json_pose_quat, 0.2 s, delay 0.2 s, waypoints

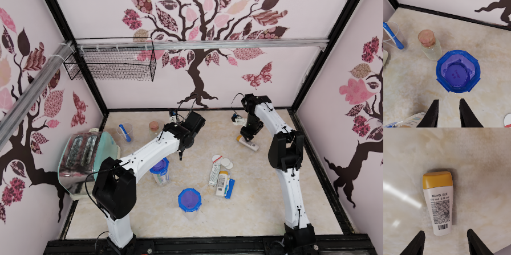R 489 -247 64, 3 -12 -99, 70 -70 11, 54. L 403 125 192, 65 27 -71, 33 -94 -6, 28. Camera -124 55 875, 64 0 -77, -2 -100 -1
{"right": {"position": [0.489, -0.247, 0.064], "rotation": [0.061, 0.923, 0.379, -0.006], "gripper": 0.054}, "left": {"position": [0.403, 0.125, 0.192], "rotation": [0.091, -0.913, -0.146, -0.369], "gripper": 0.028}}

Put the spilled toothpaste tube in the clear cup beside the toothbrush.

{"right": {"position": [0.489, -0.247, 0.063], "rotation": [0.057, 0.925, 0.377, -0.005], "gripper": 0.053}, "left": {"position": [0.341, 0.026, 0.162], "rotation": [0.016, -0.973, -0.020, -0.229]}}
